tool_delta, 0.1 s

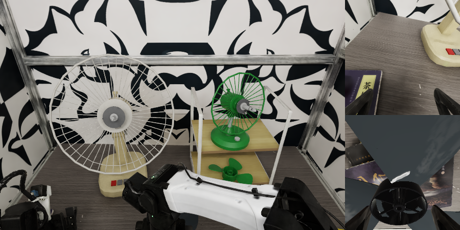R -21 593 312, 0 100 3, 100 0 -4, 90. L -342 605 424, -6 48 87, 98 -11 13, 90. Camera 671, 0 52 85, 100 0 0

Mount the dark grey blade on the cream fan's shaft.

R502499494500500497500 L500500500
